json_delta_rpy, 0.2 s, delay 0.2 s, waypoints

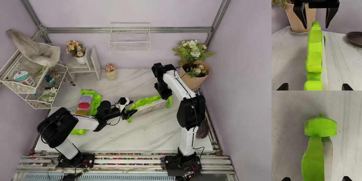R 372 -210 157, 10 -18 -98, -91 -42 -1, 61. L 283 -18 153, 42 -90 -13, -91 -41 -3, 61. Camera -139 -46 894, 59 2 -81, 2 -100 -1

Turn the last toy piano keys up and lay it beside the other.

{"right": {"position": {"x": 1.8, "y": -2.0, "z": -3.0}, "rotation": {"roll": 0.7, "pitch": -0.8, "yaw": -0.3}, "grip": 0.62}, "left": {"position": {"x": 9.9, "y": -14.1, "z": 5.9}, "rotation": {"roll": -1.1, "pitch": -1.4, "yaw": 0.7}}}
